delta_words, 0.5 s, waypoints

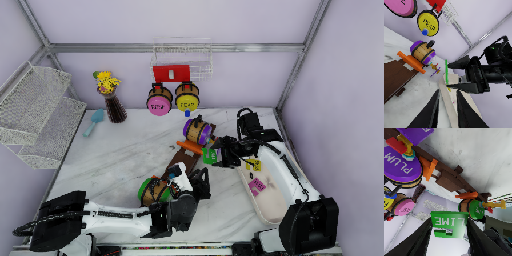R 83 670 417, -69 70 19, 8 32 -94, 57. L 33 652 344, 37 9 92, 70 -68 -21, 29. Camera 884, 0 77 64, 100 0 0

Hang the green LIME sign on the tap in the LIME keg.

R left 1 up 6 near 1 tipaway 1 tipleft 1 close 41 L right 8 up 2 away 37 ccw 1 tipright 1 open 1
